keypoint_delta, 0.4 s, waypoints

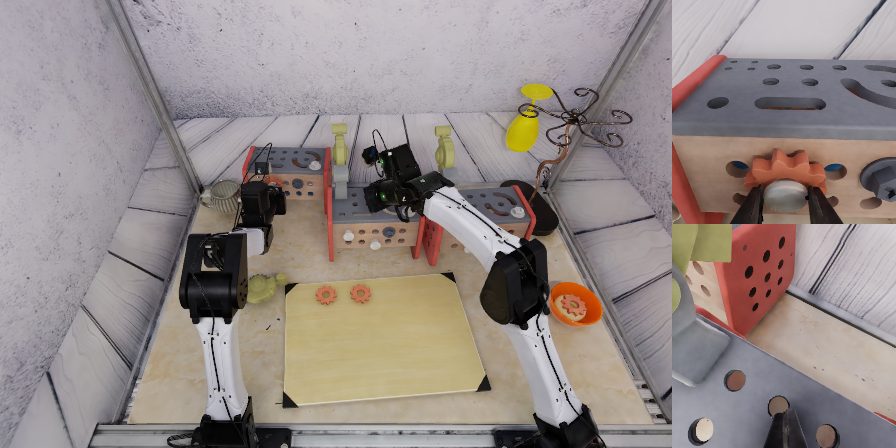R 79 678 677, -36 68 64, 87 0 49, 0. L -196 717 746, 3 26 97, 100 -1 -3, 26. Camera 848, -2 76 65, 100 2 0

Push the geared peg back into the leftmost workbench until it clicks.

R515529470505513490505513490 L497505500475503500507503496
